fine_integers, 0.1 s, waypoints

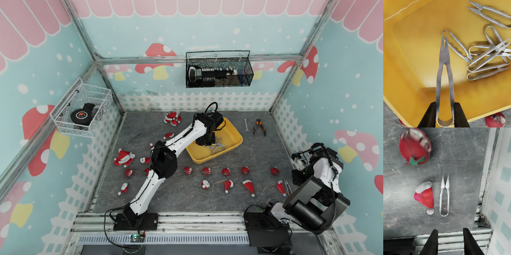R 154 -478 107, 5 -10 -99, 1 -100 10, 28. L 370 -30 119, 18 -1 -98, 0 -100 1, 20. Camera -121 42 884, 63 0 -78, -1 -100 0
15422,-47819,10659,30412,177,814,2781,37016,-3003,11871,31210,62,2802,2043

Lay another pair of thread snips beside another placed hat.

15854,-47115,10742,30377,257,843,2876,36757,-2330,12005,31311,297,2795,1538
